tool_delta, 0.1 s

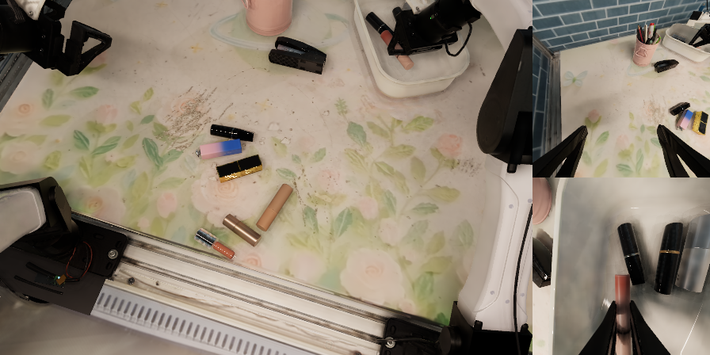R 239 658 551, -33 91 26, 91 23 35, 17. L -273 507 464, 48 63 61, 80 -1 -61, 92. Camera 694, 0 91 40, 100 0 0

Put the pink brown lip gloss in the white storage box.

R506498519504506494512 L500500500500500500500
